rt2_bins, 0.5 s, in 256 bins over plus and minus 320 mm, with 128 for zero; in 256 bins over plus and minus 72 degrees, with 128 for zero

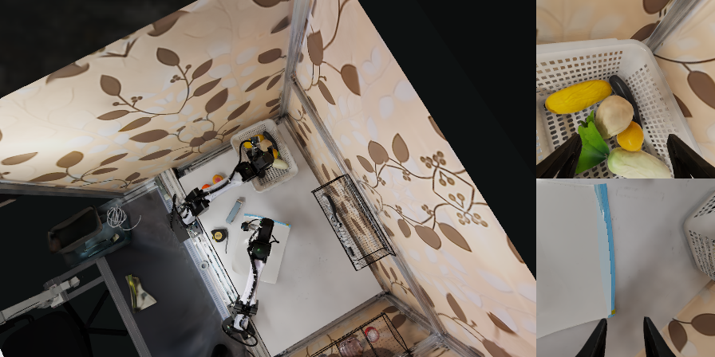R 368 81 135, 25 27 -93, 64 68 37, 35. L 541 425 153, 51 52 -68, 85 -42 32, 83. Camera 421 165 1404, 5 9 -99, 87 -49 0

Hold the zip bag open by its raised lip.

0 131 132 100 122 134 127 163 130 131 127 144 160 73 26
